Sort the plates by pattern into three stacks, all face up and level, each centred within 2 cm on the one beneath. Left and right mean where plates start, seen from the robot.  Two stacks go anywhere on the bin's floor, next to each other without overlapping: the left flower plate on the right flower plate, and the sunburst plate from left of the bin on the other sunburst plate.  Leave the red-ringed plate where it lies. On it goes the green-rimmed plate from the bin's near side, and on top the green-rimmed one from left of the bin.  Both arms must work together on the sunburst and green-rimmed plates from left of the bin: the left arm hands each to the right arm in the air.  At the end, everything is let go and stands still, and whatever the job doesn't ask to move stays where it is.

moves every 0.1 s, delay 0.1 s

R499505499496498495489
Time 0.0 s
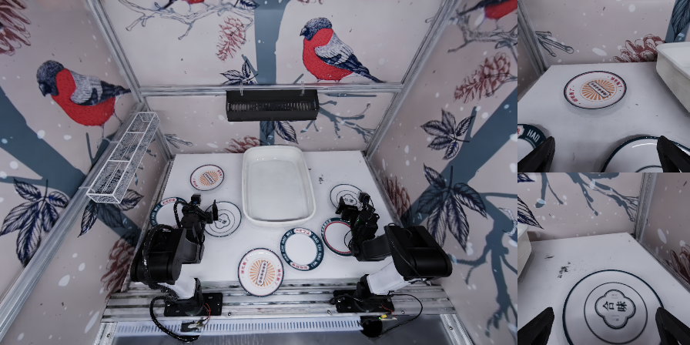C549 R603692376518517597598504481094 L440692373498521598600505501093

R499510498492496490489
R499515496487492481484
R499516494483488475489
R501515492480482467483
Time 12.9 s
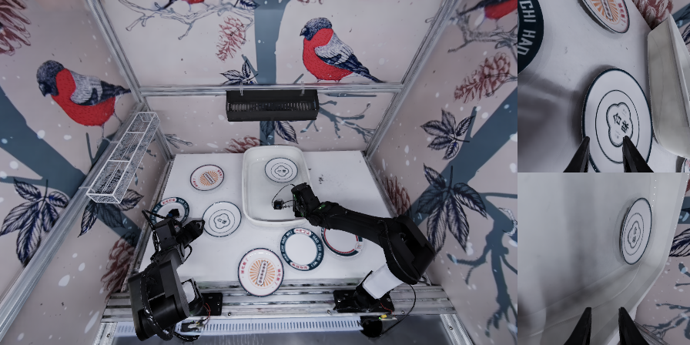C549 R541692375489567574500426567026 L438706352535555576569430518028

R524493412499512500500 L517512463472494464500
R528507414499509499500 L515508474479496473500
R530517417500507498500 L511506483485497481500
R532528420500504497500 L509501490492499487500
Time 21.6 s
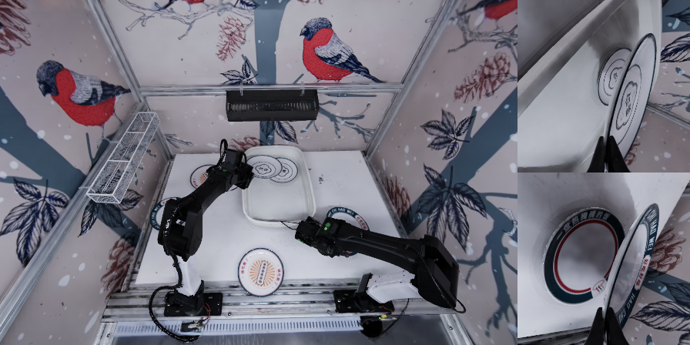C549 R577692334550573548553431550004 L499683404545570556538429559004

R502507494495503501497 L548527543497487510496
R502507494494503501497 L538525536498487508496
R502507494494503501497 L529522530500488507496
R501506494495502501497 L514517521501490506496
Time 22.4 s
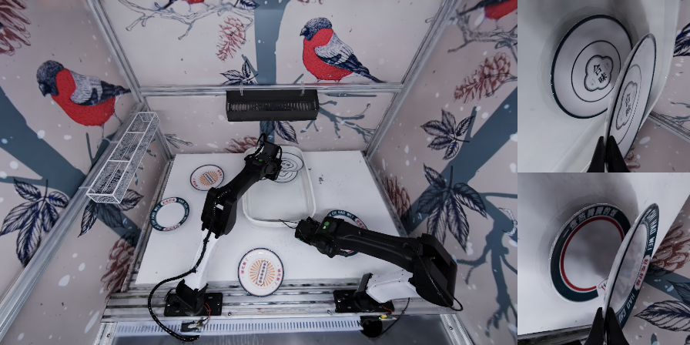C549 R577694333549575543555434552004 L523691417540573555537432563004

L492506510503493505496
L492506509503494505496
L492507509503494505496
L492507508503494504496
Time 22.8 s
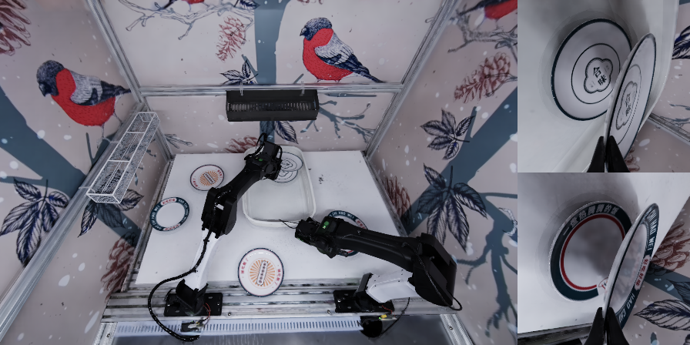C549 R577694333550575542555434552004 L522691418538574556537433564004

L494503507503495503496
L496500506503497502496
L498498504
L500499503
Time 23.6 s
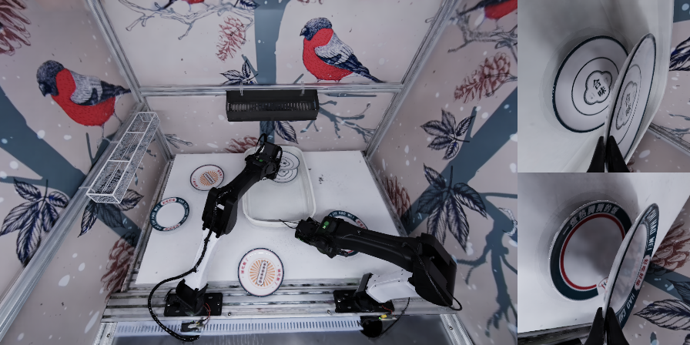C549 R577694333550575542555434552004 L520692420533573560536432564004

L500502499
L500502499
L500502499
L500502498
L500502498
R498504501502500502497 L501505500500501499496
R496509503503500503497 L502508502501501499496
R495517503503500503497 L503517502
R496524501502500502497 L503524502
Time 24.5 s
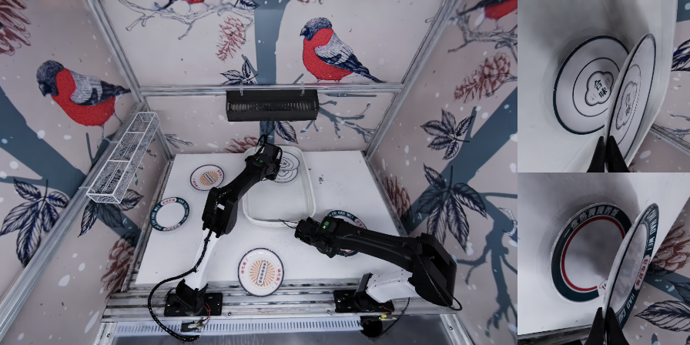C549 R577695333549576543556435551004 L520694420533573560536431563004

R498524500 L502525501
R498521500 L502522501
R497520500501501501514 L503517501501501500514
R497520500501500501508 L503512502502501499511
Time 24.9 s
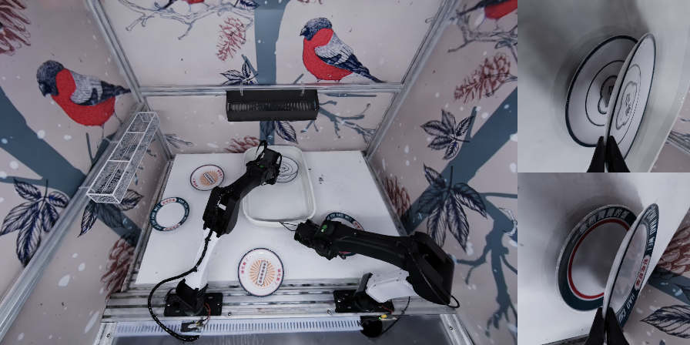C549 R577699333549576544556435551005 L520702420533574559537432564005

R498522499501501501513 L502515501501500499519
R498522498 L499523498498500501510
R499522497500501500511 L498520496497500501506
R500522496499501499507 L498517496497500501500
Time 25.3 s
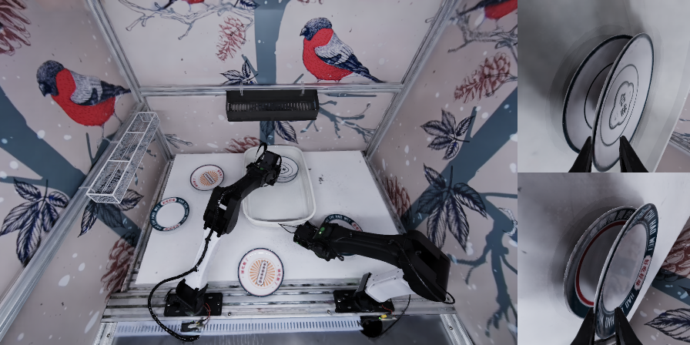C549 R576704333549576544556435551022 L520705421534572561536430562025

R501517496 L498512496
R500512497 L499509496
R500509497 L498509496
R500508497 L498509496
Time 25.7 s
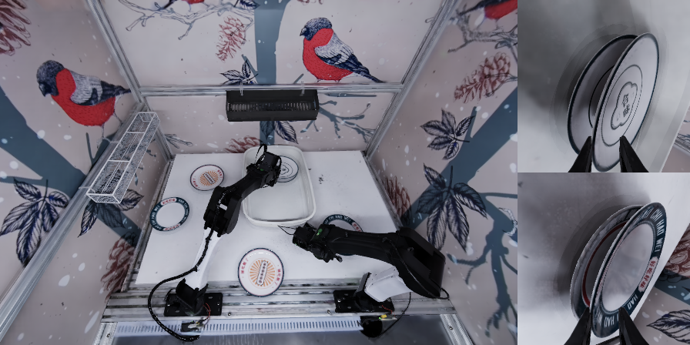C549 R577707333550575543555434551026 L520706421534572561536430562025

R500508496 L498508496
R500508496 L499507496
R501507496 L499506497
R500504498 L499504497
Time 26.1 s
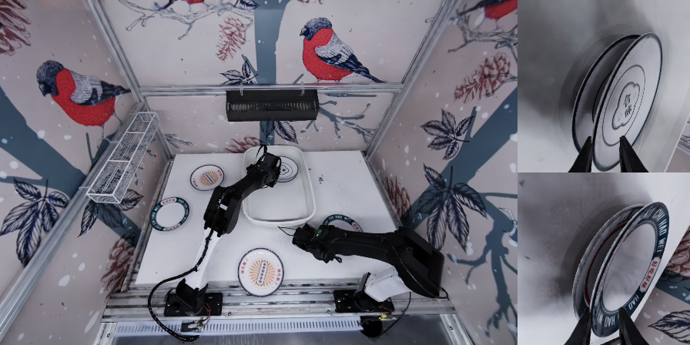C549 R577708333550575543555434551026 L520707421533572560536431563025

R500502499 L500503498
L500501498
hold
hold
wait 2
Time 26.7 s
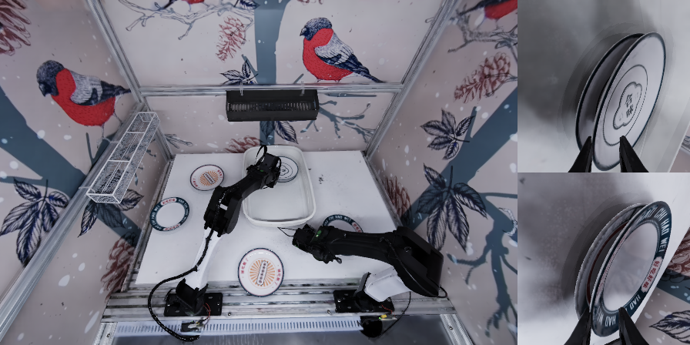C549 R577708333550575543556434550026 L520708420534573560537432563025

hold
hold
hold
hold
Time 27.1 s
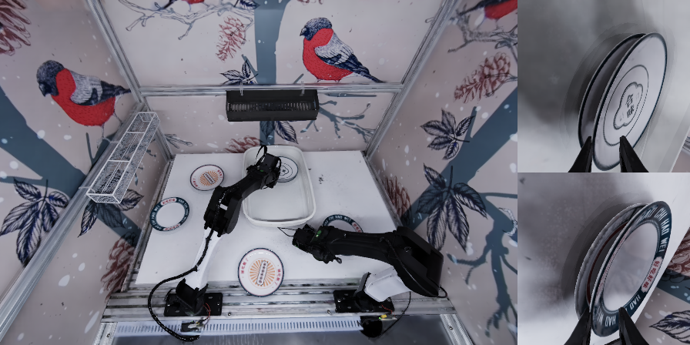C549 R577708333550575543556434550026 L520708420533573559537432564025

R499497494 L498496497
R499494490499502499500 L496493494
R494486487 L492484488
R489479487 L490468485503499499500
R481479492504501507500 L479455486505496499500
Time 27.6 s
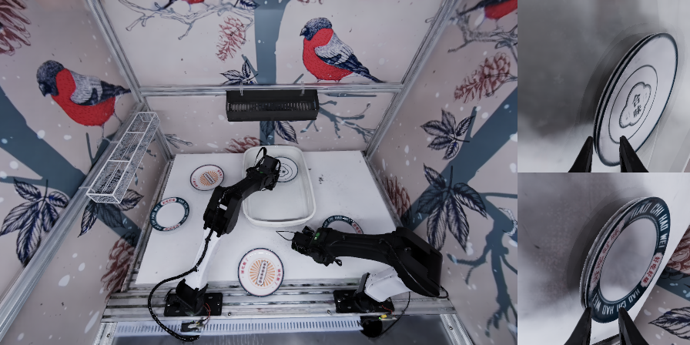C549 R575706330550575543555434551026 L518711416532576556538436566025

R478483496507501512500 L471441492509492498500
R473490497510501524500 L453432496513486497500
R465492499513501535500 L437431498515481497500
R455496498512501547500 L419437500516477496500
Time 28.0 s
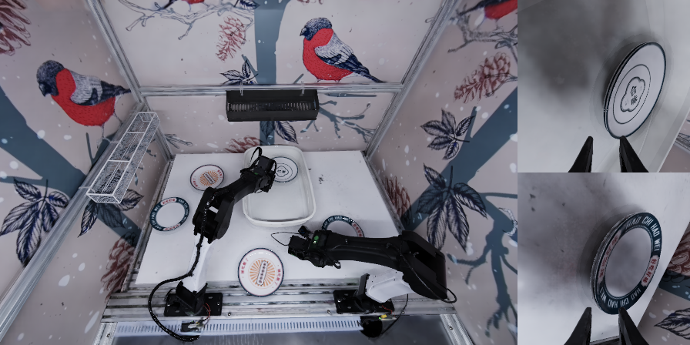C549 R568702328537578551565439546026 L508700409528574561533433567025

R448499496509501554500 L412442501516474496500
R441500493502502559500 L411457499516474496500
R435499491496501561500 L412470497516473496500
R433496487489500561500 L415490495515474497500
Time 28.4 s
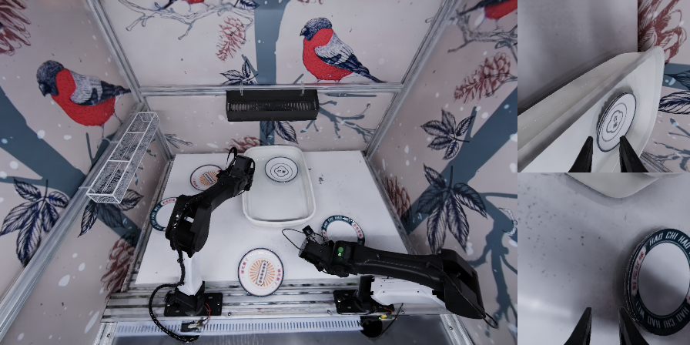C549 R558705325497584554587476543026 L480691405513567573514426566025

R433494485484499561500 L418503495515474497500
R438490484479499557500 L422513494514474498500
R441487482476497554500 L424516494514475498500
R445482482474496549500 L433512496513477499500
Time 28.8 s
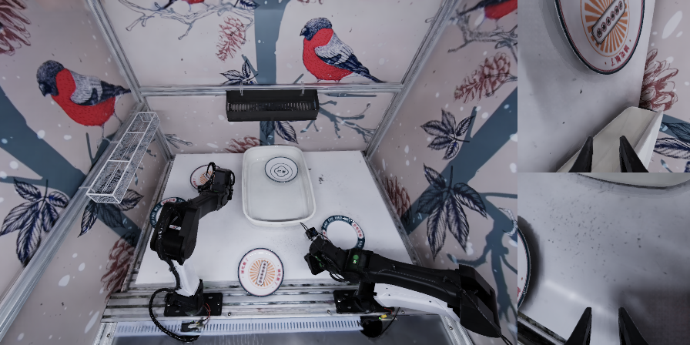C549 R546710319459583537589527538026 L455703398494565576497424565025

R448479481473494546500 L441510498512480500500
R453477482471493542500 L458506501509485501500
R457478482470492538500 L470510500505489501500
R463480485473493532500 L482505501503493501500
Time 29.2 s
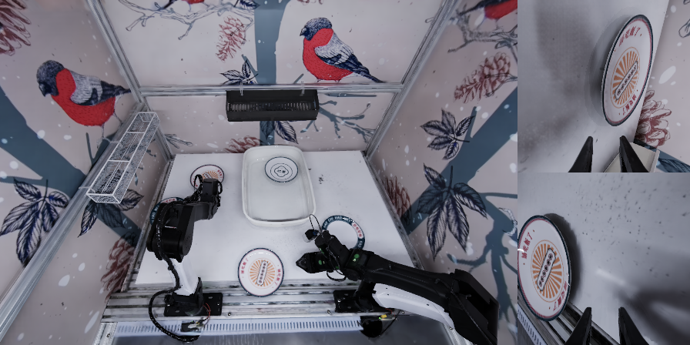C549 R539712314438576516578559522026 L442708396483561577487421560025

R468481487476493527500 L488500501503495502500
R474482494485494521500 L491496502503496502500
R480485499491496516500 L491497501503497502500
R484483502498496513500 L491497501502497502500
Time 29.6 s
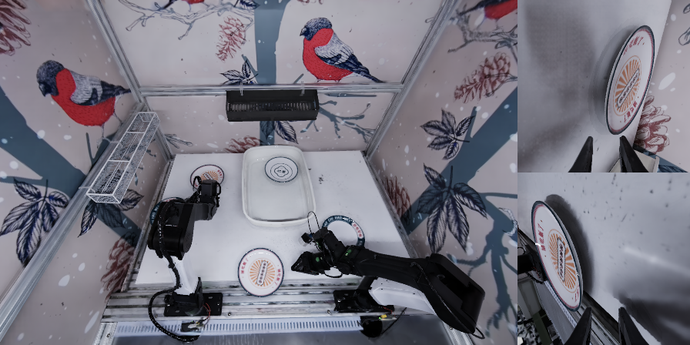C549 R534714309427569495569573503026 L440710396481561577486420559025

R486482503501496512500 L492498500502497502500
R487482504503497511500 L492498500501497502500
R488483505504497510500 L495499500
R489483505504497509500 L497499500
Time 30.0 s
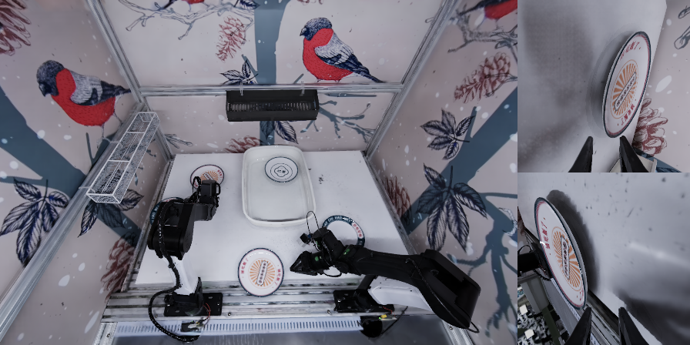C549 R533714309425566492566575500026 L439709396479559578485420557025

R490484504504497509500
R491486504504497508500
R493488504504498506500
R495492503503499504500
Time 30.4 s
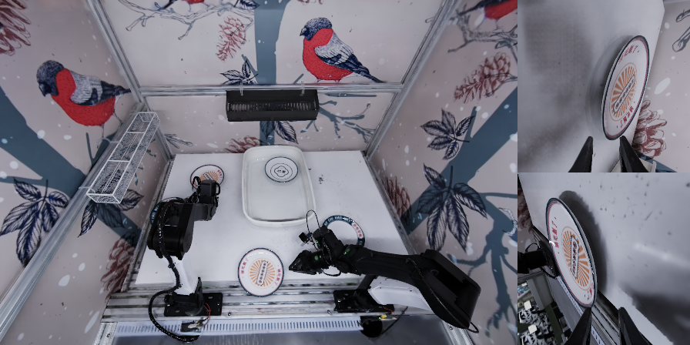C549 R531711309422562492562579502026 L438709396478559578485419557025

R497494503502499502500
R498496502
R499497502
R499498502
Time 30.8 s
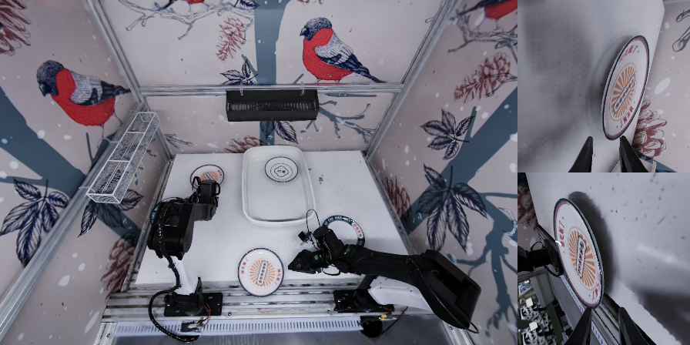C549 R531711309421560492560580503026 L438709396478559578485419557025

R499498502
hold
hold
hold
